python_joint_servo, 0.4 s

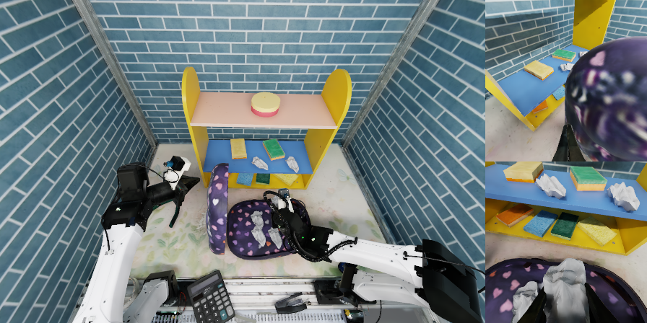R joints 56 75 34 2 41 24, 275 -89 133, 87 12 -47, 17 -98 5, 39. L joints 8 58 55 -31 53 27, 286 206 288, 60 -72 -35, -77 -64 1, 0. Camera -57 61 798, 64 -1 -77, -1 -100 1
right.servo_j([0.985, 1.301, 0.598, 0.029, 0.721, 0.426])
right.gripper.move(0.039)
left.servo_j([0.138, 1.006, 0.958, -0.541, 0.923, 0.472])
left.gripper.move(0.000)

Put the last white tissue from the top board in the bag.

right.servo_j([1.014, 1.505, 0.474, 0.379, 0.746, 0.459])
right.gripper.move(0.035)
